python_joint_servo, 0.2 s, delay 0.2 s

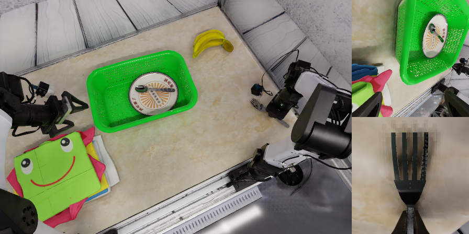R joints -46 88 44 -47 0 -71, 158 -471 14, -1 0 -100, 41 -91 0, 7. L joints -4 110 97 -71 39 -11, 377 172 167, 5 -63 -77, 7 -77 63, 87. Camera 4 2 809, 34 -15 -93, -42 -91 0
right.servo_j([-0.804, 1.536, 0.776, -0.825, 0.004, -1.233])
right.gripper.move(0.007)
left.servo_j([-0.065, 1.916, 1.690, -1.237, 0.677, -0.196])
left.gripper.move(0.087)

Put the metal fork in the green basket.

right.servo_j([-0.761, 1.455, 0.965, -1.090, 0.001, -1.199])
right.gripper.move(0.000)
